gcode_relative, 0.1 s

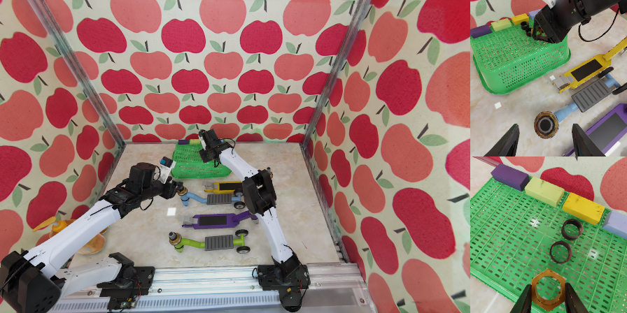R 526 30 129, 58 36 -73, 52 -85 0, 30. L 305 134 206, 67 -42 -61, -49 -87 6, 53. Camera -142 -90 879, 66 -3 -75, -2 -100 2

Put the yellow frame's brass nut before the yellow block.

T1 G91 G1 X0.0 Y0.2 Z-0.5 A0.0 B0.0 C0.0 S18.5
T2 G91 G1 X0.0 Y0.0 Z0.0 A0.0 B0.0 C0.0 S53.7
